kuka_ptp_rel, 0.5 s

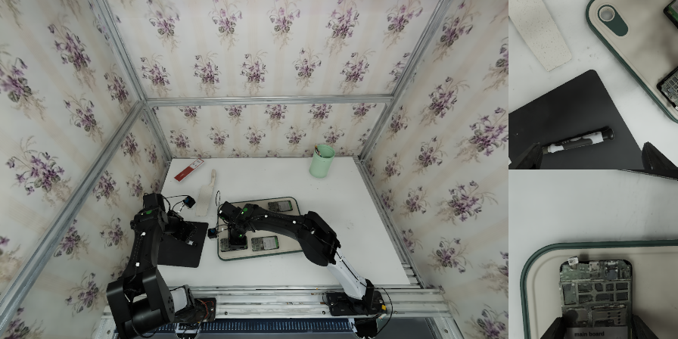R joints 58 133 108 -49 -12 -35, 237 151 34, -3 33 -94, 100 8 0, 50. L joints 19 74 52 -51 24 50, 273 325 127, 40 -28 -87, -58 -81 0, 78. Camera -123 60 899, 67 -2 -75, -4 -100 -1

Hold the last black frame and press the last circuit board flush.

R: PTP_REL {A1 -0.48, A2 -1.76, A3 -1.86, A4 1.26, A5 -1.08, A6 -0.18}
R: GRIP(75.6)
L: PTP_REL {A1 -1.15, A2 0.39, A3 -0.23, A4 -0.22, A5 0.22, A6 -0.97}
L: GRIP(72.6)
